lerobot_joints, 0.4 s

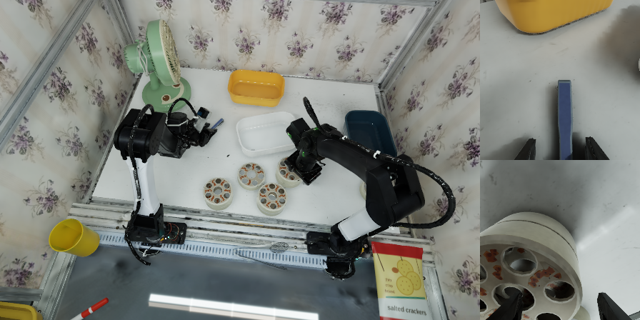R joints 29 89 57 -58 0 75, 220 -173 65, 2 2 -100, -71 -71 -3, 60. L joints -8 120 43 46 31 16, 438 169 13, 68 -59 -44, -65 -76 1, 37. Camera -196 8 894, 49 3 -87, 7 -100 0
{"right_j1.pos": 28.7, "right_j2.pos": 89.3, "right_j3.pos": 57.2, "right_j4.pos": -57.7, "right_j5.pos": 0.1, "right_j6.pos": 75.2, "right_grip.pos": 67, "left_j1.pos": -7.6, "left_j2.pos": 119.8, "left_j3.pos": 42.7, "left_j4.pos": 46.0, "left_j5.pos": 31.4, "left_j6.pos": 16.4, "left_grip.pos": 41}

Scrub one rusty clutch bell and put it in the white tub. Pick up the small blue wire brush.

{"right_j1.pos": 28.7, "right_j2.pos": 92.5, "right_j3.pos": 58.8, "right_j4.pos": -57.9, "right_j5.pos": 0.2, "right_j6.pos": 75.3, "right_grip.pos": 66, "left_j1.pos": -7.6, "left_j2.pos": 119.8, "left_j3.pos": 42.7, "left_j4.pos": 46.0, "left_j5.pos": 31.4, "left_j6.pos": 16.4, "left_grip.pos": 40}
